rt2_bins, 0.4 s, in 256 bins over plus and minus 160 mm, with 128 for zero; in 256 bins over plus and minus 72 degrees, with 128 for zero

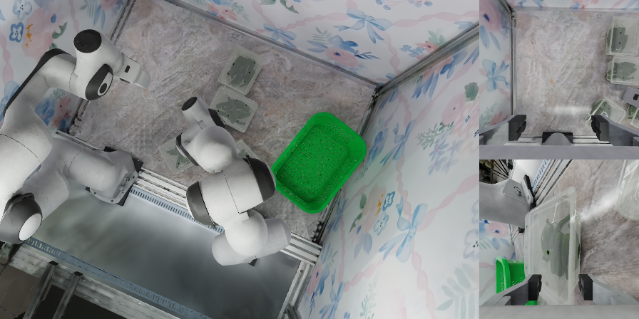R 264 -101 81, -25 -63 -73, 27 68 -68, 44. L 325 305 312, -3 -1 -100, 2 -100 1, 78. Camera 172 -194 1425, 5 3 -100, 41 -91 -1

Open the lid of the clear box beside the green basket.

0 128 128 128 129 128 127 132 128 128 128 128 128 128 0
